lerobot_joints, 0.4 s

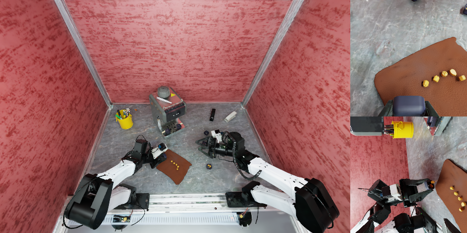R joints 28 61 25 14 -39 74, 228 -66 189, 35 89 -30, -7 -30 -95, 65. L joints -16 67 18 0 35 34, 222 136 68, 35 -70 -62, -90 -43 -2, 30. Camera -139 79 870, 64 -2 -77, -2 -100 1
{"right_j1.pos": 27.5, "right_j2.pos": 60.6, "right_j3.pos": 24.9, "right_j4.pos": 14.1, "right_j5.pos": -39.3, "right_j6.pos": 74.3, "right_grip.pos": 68, "left_j1.pos": -16.2, "left_j2.pos": 66.8, "left_j3.pos": 18.0, "left_j4.pos": 0.2, "left_j5.pos": 35.3, "left_j6.pos": 33.7, "left_grip.pos": 32}

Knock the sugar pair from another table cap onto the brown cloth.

{"right_j1.pos": 27.7, "right_j2.pos": 60.5, "right_j3.pos": 24.8, "right_j4.pos": 14.2, "right_j5.pos": -39.1, "right_j6.pos": 74.5, "right_grip.pos": 69, "left_j1.pos": -33.0, "left_j2.pos": 83.4, "left_j3.pos": 45.0, "left_j4.pos": -41.3, "left_j5.pos": 6.9, "left_j6.pos": 30.6, "left_grip.pos": 20}
